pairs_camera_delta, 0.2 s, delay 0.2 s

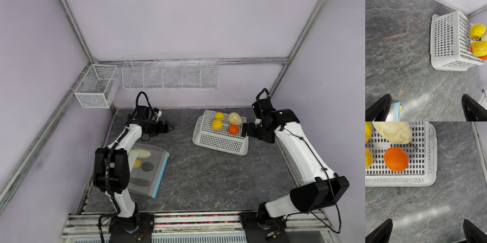R 347 71 773, 11 33 94, 96 21 -18, 95. L -93 48 903, 62 13 78, 78 -24 -58, 95. Camera 886, 0 -64 -77

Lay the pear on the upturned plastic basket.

R: position x=+1 y=+3 z=+0 rotation rx=-0.9 ry=-0.1 rz=-0.3 grip=+1 | L: grip=+1
